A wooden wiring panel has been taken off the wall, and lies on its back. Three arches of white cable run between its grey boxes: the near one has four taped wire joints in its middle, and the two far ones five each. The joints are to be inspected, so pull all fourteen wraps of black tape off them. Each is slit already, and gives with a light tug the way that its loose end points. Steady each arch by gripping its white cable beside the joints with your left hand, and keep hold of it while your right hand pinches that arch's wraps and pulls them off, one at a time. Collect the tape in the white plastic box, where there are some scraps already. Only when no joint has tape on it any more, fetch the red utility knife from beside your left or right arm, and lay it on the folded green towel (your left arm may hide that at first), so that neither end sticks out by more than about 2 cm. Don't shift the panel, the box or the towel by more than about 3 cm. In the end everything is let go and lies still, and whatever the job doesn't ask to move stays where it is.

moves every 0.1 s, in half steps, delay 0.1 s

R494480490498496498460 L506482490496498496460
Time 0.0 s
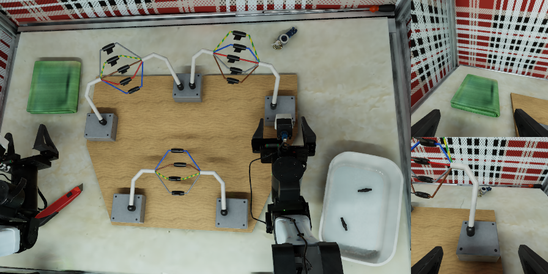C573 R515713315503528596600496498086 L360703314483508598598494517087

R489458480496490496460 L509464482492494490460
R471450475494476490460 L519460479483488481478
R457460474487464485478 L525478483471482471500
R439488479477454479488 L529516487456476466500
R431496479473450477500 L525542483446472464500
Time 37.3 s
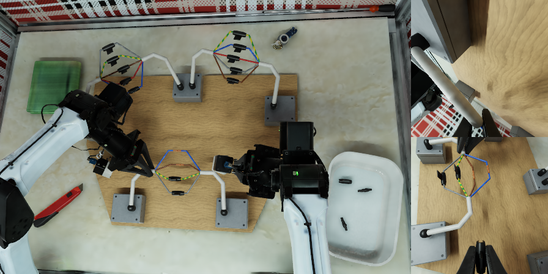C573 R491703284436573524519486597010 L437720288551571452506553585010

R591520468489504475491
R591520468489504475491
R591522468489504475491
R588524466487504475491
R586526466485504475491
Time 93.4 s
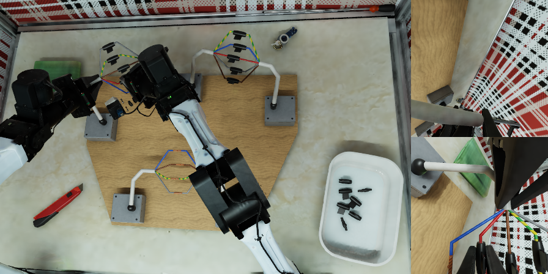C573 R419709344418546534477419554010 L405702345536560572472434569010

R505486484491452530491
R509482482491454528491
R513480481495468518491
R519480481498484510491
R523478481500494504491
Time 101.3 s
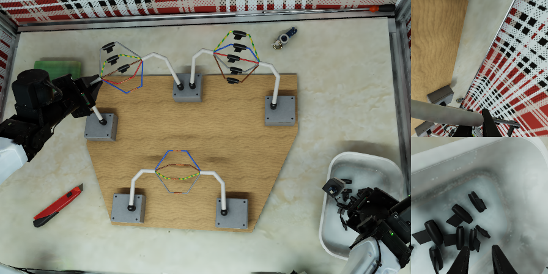C573 R561729270509587549557455569024 L405702345536560572472434570010

R418406540508470508500
R400416545511466512500
R398442539507470514500
R406458534505478514500
R417466532505482514500
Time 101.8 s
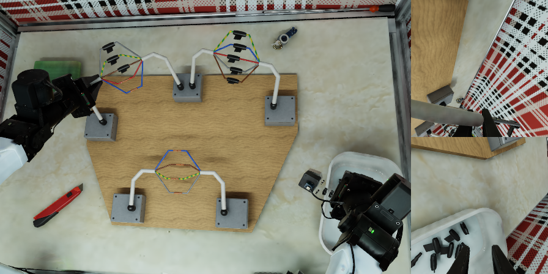C573 R546712279498582558541448575024 L405702345536560572472434570010

R422466538507484512500
R426466542510486510500
R426466546512486507500
R428466547514488505500
R430470551514488505500
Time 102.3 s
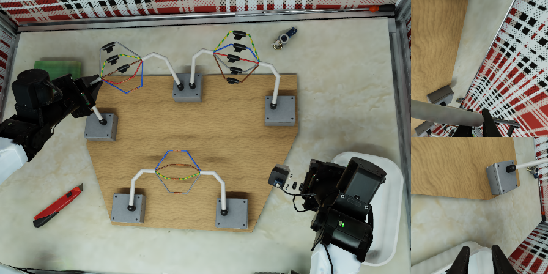C573 R528708285484578560530446578024 L405702345536560572472434570010

R432472551512490503500
R434476553512490503500
R435476555514490501500
R437476559514492501500
R437474561516492501500
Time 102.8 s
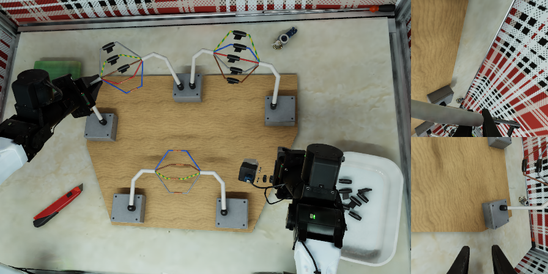C573 R511705292472573562520441578024 L405702345536560572472434570010

R435472563516492501500
R435466567518490503500
R431462569520490503500
R429462569520490503500
R427464568520490503500
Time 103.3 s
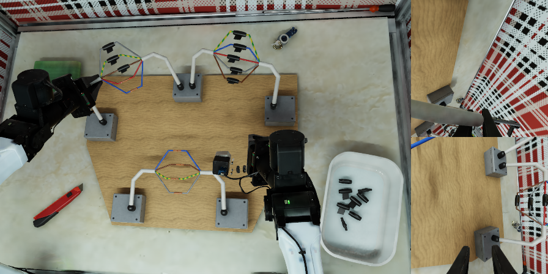C573 R496704300463569562510437577024 L405702345536560572472434570010

R427464568520490503500
R425464570522488503500
R425464568522488505500
R423464568522488505500
R421462568520488505500
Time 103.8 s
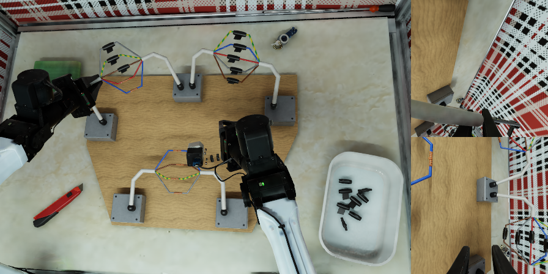C573 R481701308453563562501431572024 L405702345536560572472434570010

R417462568520486505500
R417464568520486505500
R417468564520486505500
R415470562520484505500
R413470560522482505500
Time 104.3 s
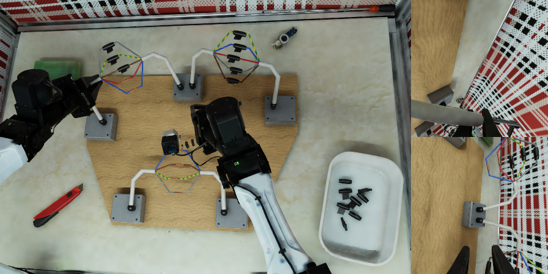C573 R465698317445557560495425566024 L405702345536560572472434570010

R411470560522480505500
R409470558522478505500
R407474558520478505500
R407476558520478505500
R409480556520478505500
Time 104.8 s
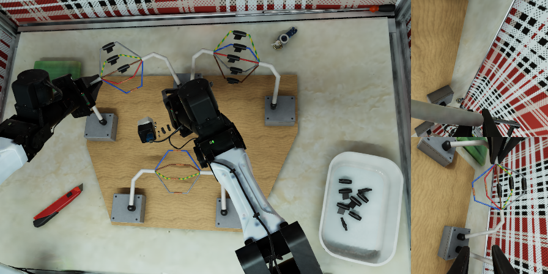C573 R449695327436551557488419558024 L405702345536560572472434570010

R410486554520478505500
R418492552518478503500
R426494546516480503500
R438496539514484503500
R453498526510488504500
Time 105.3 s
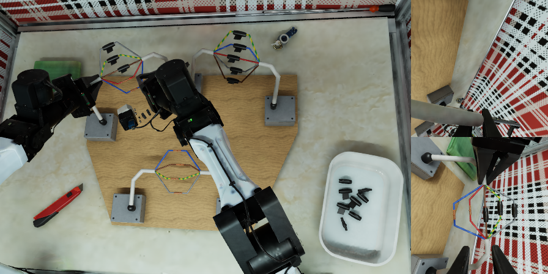C573 R435694336428545553483415549024 L405702345536560572472434570010

R461504526508492502500
R465508526506496502500
R467510528506496502500
R469512523506496502500
R471512523
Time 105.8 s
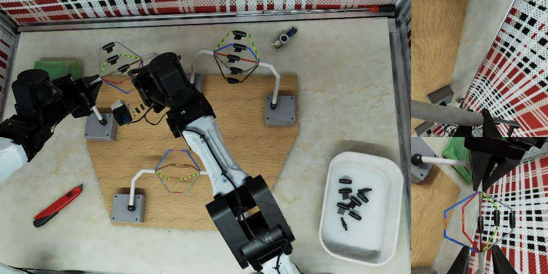C573 R431695340425543550481413547024 L405702345536560572472434570010

R473510523
R471510525
R473510523
R477508519
R481506515
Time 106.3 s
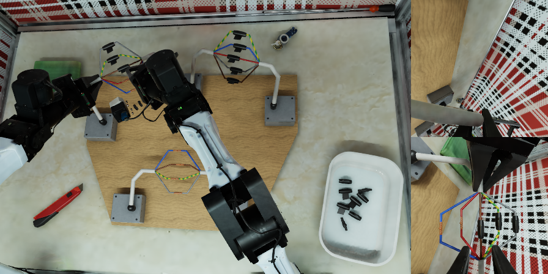C573 R429696342425543550481413546024 L405702345536560572472434570010

R483502513
R483502513
R483504513
R483504513
R484504509
R492502506
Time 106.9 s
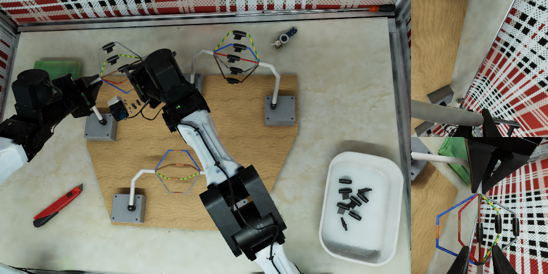C573 R427697343424542550481413545024 L405702345536560572472434570010

R498498504
R500496504
R502498504
hold
hold
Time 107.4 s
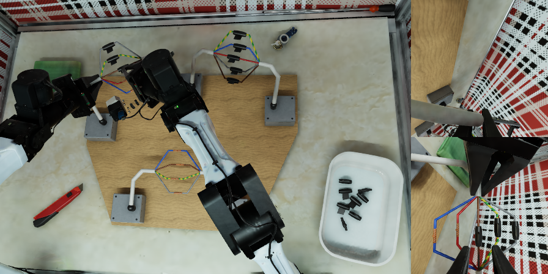C573 R426697343424541550482412544024 L405702345536560572472434570010

R502504502
R502504502
R502504502
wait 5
R496512504
R488522511
R483528517
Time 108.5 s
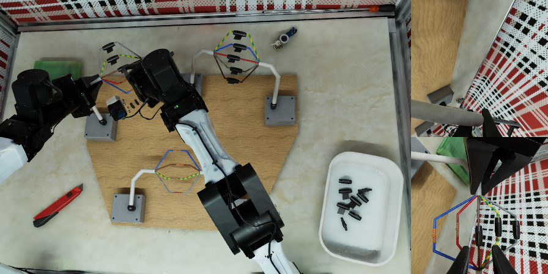C573 R426698344424541551482412544024 L405702345536560572472434570010

R479526521
R479514519
R479504517
R479498517
R479504519
